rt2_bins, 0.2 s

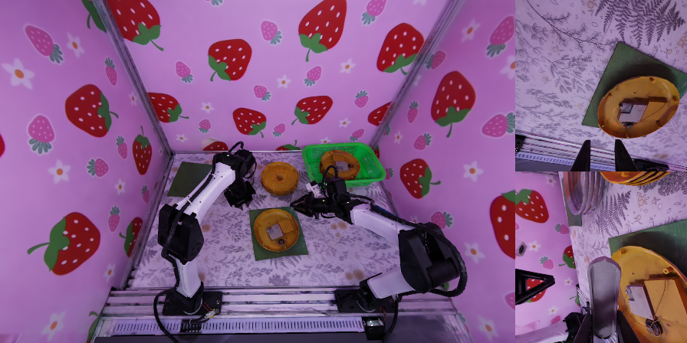R 313 -75 136, 25 84 -48, -12 -47 -88, 19. L 300 126 168, -4 -14 -99, 48 -87 10, 20. Camera -118 77 874, 64 -1 -77, -1 -100 0

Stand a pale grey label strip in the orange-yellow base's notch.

0 126 145 126 137 130 138 222 128 128 128 128 128 128 201
